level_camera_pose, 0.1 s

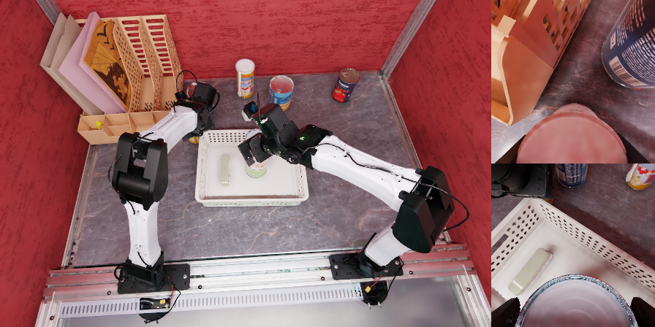R 24 682 421, -39 76 52, 80 0 59, 91. L -189 802 551, -28 87 42, 85 2 53, 67. Camera 853, -1 89 46, 100 1 0
R506670355461576552580500559091 L453700388472587542585502553067

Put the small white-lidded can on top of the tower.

R508670353463578551580500559091 L452695390473587541585502553040
